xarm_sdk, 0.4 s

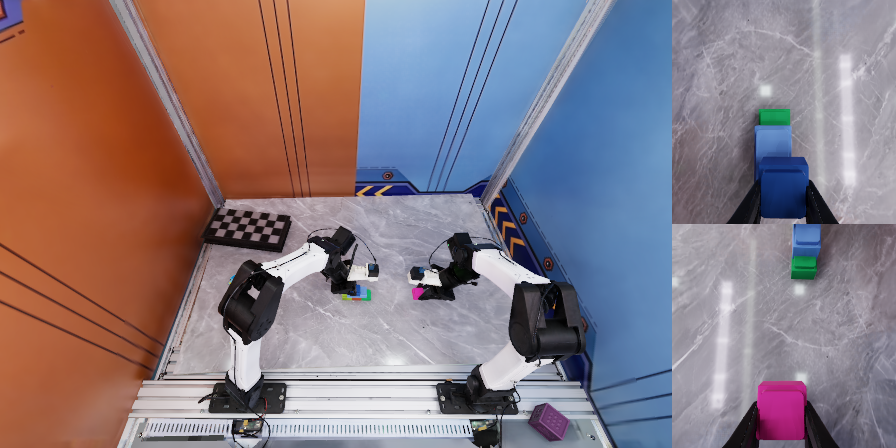R 275 -197 80, -2 57 -82, 100 1 -1, 31. L 294 16 70, -5 -44 -90, -100 3 4, 31. Camera -121 59 900, 64 1 -77, 1 -100 -1
right.set_servo_cartesian([275.5, -197.3, 80.4, -179.1, -34.6, 90.0])
right.set_gripper_position(280)
left.set_servo_cartesian([294.0, 15.9, 70.3, 177.3, -26.0, -90.3])
left.set_gripper_position(277)

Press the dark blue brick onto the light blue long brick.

right.set_servo_cartesian([275.2, -197.4, 80.3, -179.0, -34.6, 89.9])
right.set_gripper_position(175)
left.set_servo_cartesian([298.9, 12.2, 68.0, 178.8, -25.5, -90.4])
left.set_gripper_position(169)
